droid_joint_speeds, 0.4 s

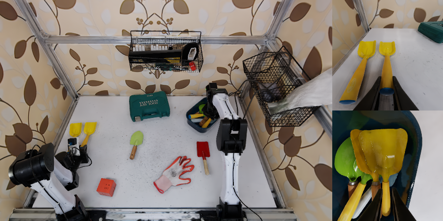R joints 1 138 125 -67 9 40, 510 -321 60, 19 -14 -97, -64 -77 -1, 20. L joints 23 105 10 71 19 9, 333 387 35, 93 4 -37, 4 -100 -1, 24. Camera -132 -63 889, 64 1 -76, 0 -100 -1

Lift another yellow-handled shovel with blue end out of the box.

[0.00, 0.00, 0.00, 0.00, 0.00, 0.00, 0.79, 0.00, -0.01, 0.00, 0.02, 0.00, 0.00, 1.00]
